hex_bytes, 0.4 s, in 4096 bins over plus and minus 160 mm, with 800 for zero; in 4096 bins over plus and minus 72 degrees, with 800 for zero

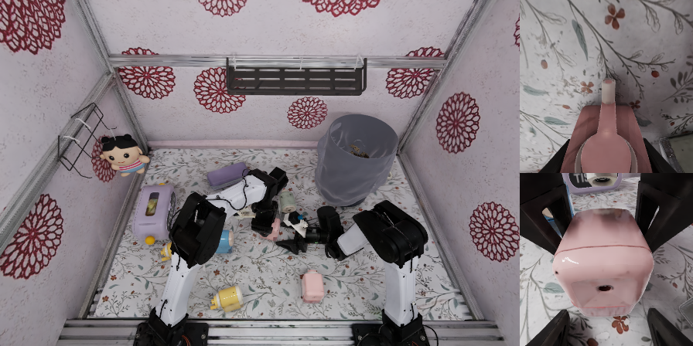R 79 863 446, -90 37 23, 26 4 96, 73. L 23 833 459, 9 100 -3, 25 1 97, 56. Camera 879, 0 76 65, 100 0 0

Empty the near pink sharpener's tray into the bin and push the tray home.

8087F77FC8067FD8032D58008008008008008007F6
